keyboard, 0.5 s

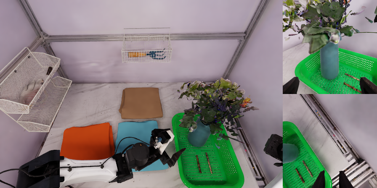R 454 532 200, 32 83 45, 81 1 -59, 19. L 120 583 256, 86 9 51, 51 0 -86, 92. Camera 807, -2 75 66, 100 3 0

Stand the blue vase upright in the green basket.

L> a15 r3 s10
